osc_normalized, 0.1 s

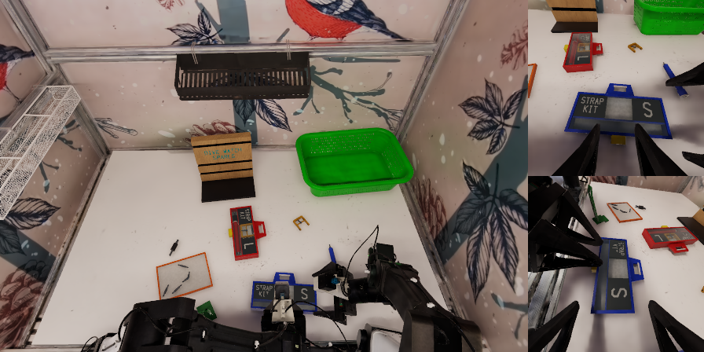R 145 -194 66, 13 81 -58, 99 -9 10, 88. L 120 -101 68, 82 -4 -57, -2 -100 5, 44. Camera -116 -58 876, 63 0 -77, -2 -100 -1

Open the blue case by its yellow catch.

[0.001, 0.003, 0.004, 0.011, 0.008, -0.003, -0.99, 0.004, -0.005, -0.011, -0.004, 0.005, 0.000, -0.03]
